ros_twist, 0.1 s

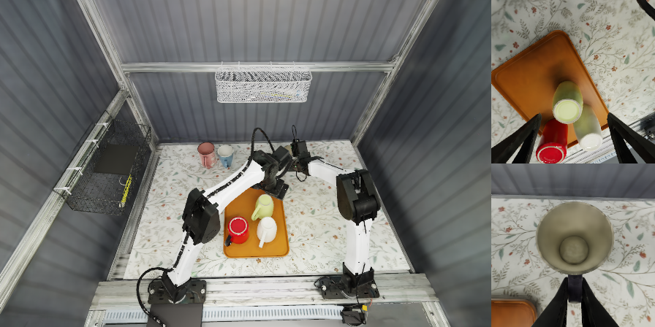R 534 -185 77, 65 -1 -76, 0 -100 2, 14. L 326 -43 160, 17 -16 -97, -50 -86 5, 90. Camera -124 61 901, 63 -1 -78, -2 -100 -1

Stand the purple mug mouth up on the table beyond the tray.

right_twist: {linear: {x: 0.004, y: -0.002, z: 0.002}, angular: {x: 0.00, y: 0.00, z: 0.00}}
right_gripper: {position: 0.001}
left_twist: {linear: {x: 0.000, y: 0.000, z: 0.000}, angular: {x: -0.04, y: 0.00, z: 0.00}}
left_gripper: {position: 0.091}
